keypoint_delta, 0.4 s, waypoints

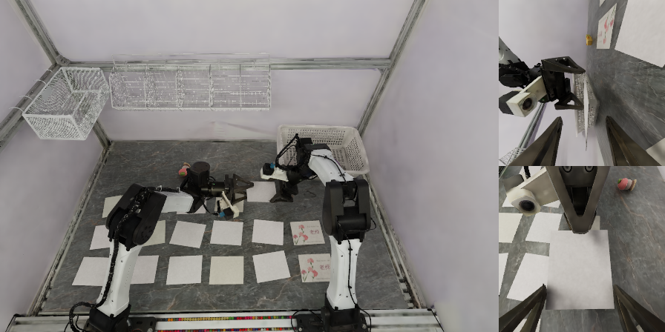R 88 789 530, -68 73 -4, -6 1 100, 88. L 2 786 526, 99 14 7, -14 99 -1, 60. Camera 883, 1 78 63, 100 -1 0

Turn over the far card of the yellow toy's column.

R501503501500500503501501494 L502502499499496497499505499
